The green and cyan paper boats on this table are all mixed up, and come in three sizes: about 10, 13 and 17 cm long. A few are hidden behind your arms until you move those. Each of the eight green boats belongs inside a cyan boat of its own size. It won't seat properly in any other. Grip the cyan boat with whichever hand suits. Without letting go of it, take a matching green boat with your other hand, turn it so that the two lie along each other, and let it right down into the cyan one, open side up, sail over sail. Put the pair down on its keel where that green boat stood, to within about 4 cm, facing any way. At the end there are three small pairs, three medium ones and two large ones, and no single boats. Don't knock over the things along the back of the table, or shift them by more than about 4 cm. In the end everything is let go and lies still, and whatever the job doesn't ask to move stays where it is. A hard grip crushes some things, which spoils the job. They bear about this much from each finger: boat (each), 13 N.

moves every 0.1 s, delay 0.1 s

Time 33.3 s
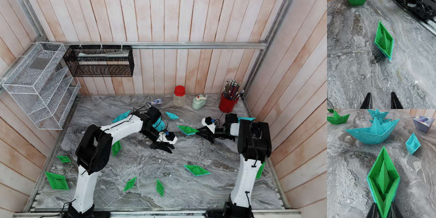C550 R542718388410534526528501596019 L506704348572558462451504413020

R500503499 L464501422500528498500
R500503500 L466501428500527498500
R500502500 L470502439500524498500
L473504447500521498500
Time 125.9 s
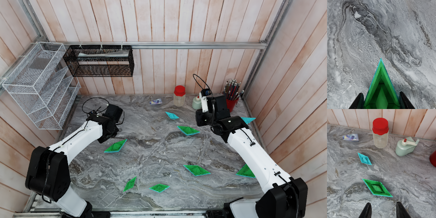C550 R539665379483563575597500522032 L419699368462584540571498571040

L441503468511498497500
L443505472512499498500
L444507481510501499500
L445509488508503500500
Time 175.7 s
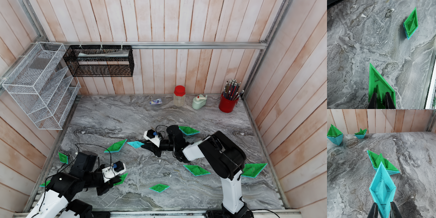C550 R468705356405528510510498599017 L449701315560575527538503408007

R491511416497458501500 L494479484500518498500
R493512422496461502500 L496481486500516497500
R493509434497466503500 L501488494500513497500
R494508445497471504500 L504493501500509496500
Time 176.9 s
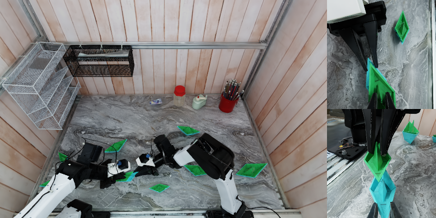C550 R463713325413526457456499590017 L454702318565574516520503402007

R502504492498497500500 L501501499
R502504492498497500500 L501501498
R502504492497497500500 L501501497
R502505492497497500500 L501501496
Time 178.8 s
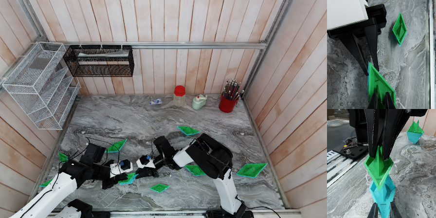C550 R463714323414525454453500588017 L457703318566574513520500402007

L504500510504499499500
L503504509504500499500
L502508508504500500500
L502510507504500500500
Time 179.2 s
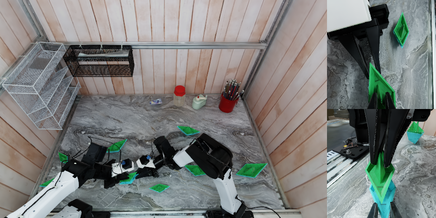C550 R463714323414525454453500588017 L458705319566574513520499402007

L502510507504500500500
L502507506504500500500
L501506506503500500500
L501504505
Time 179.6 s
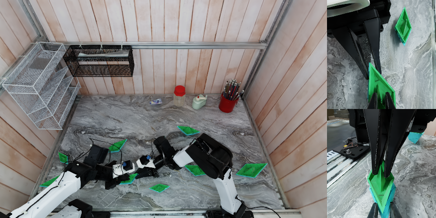C550 R463715323414525454453500588017 L458709319566574513520499402007

L500503504
L500501503502499500511
L500500503502499500511
L499499503502499501507
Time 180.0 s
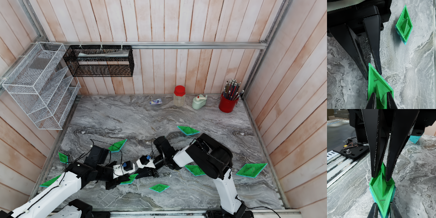C550 R463715323414525454453500588017 L458710319566574513520499402013

L499498504
L498495503
L498491502503500500500
L496487499
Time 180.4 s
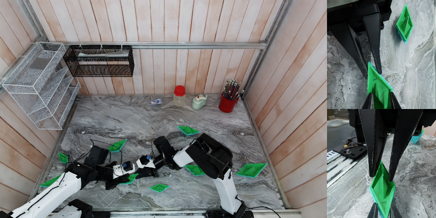C550 R463715323414525454453500588017 L457710319565574513520500402017

L494485497
R500502500 L494481497
R500504500 L493477499
R499508501 L495477501
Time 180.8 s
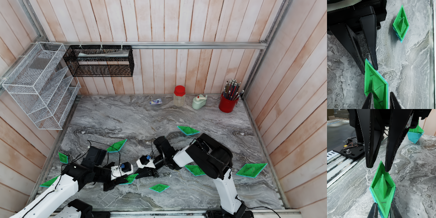C550 R463715323415525454453500588017 L456707317565575514521501402017

R499511501 L497478502
R499511501 L500482501
R499509501 L501485501
R499506501 L502489501
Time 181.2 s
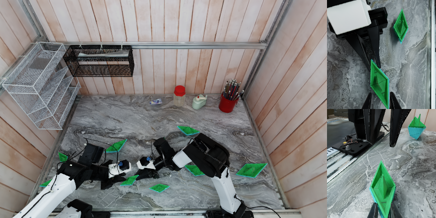C550 R464718322415525454453502588017 L455703317564575515521501402017

R499505501 L503490502
R499504501 L503490503
R499504501 L503489504
R500502501 L503489504
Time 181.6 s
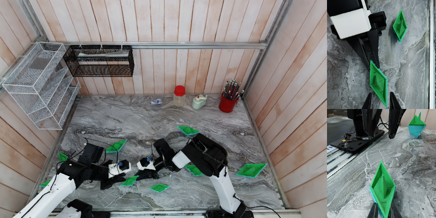C550 R463720322415525454453501588017 L455702317564575514521501402017

L503490503
L503490503
L503491503
L503492503
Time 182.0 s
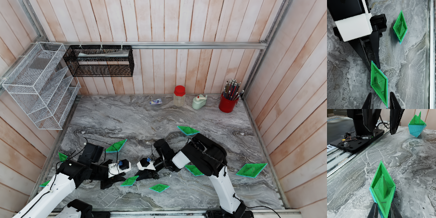C550 R463721323415525454453501588017 L455701318564575515521501402017

L502495501
L501498500
hold
hold
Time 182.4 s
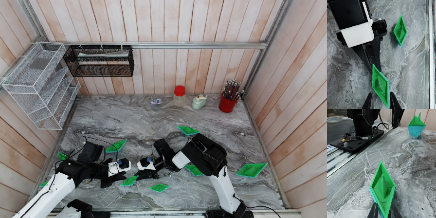C550 R463720323414525454453500588017 L455700318566574515520502402017

hold
hold
R500500500500500500516
R500500500500500500516
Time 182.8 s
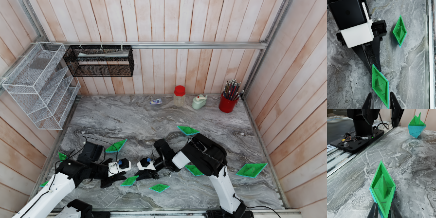C550 R463721323414525454453500588020 L456700318566574515519502402017

R500493501501500501510
R499485502
R501480502
R501475502
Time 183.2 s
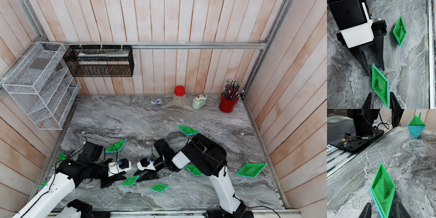C550 R463721322415525454453501588032 L456700318566574515519503402017

R502468502
R502465501
R503462502
R505461502
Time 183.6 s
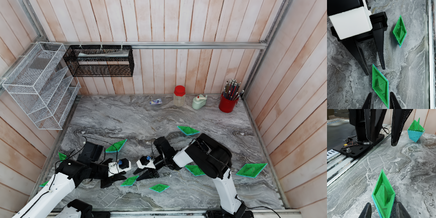C550 R464715322415525454453501588032 L456700318566574515519503402017

R505461503499500501500
R505461503
R500466501500499500500
R495470499
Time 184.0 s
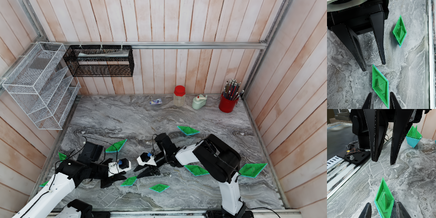C550 R465707322415526455454502589032 L456700318566574515519503402017

R495475499
R497481499
R498483500
R497482500502499502500
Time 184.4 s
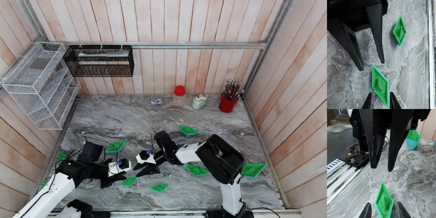C550 R465705323415526454454503589032 L456700318566574515519503402017

R497482500502499503500
R497481501503499503500
R497483501503499503500
R497488500502499502500
